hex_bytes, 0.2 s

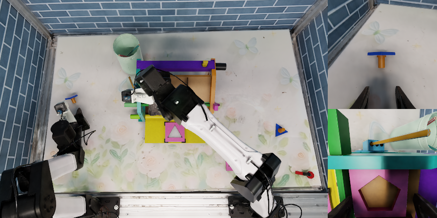R -43 670 245, -24 85 47, 0 -49 87, 87. L -389 833 209, -28 51 81, 95 0 32, 38. Camera 868, -2 97 26, 100 2 0

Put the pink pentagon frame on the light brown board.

68B6C668F93C81C7C60E47EA7FB8437EF807802925
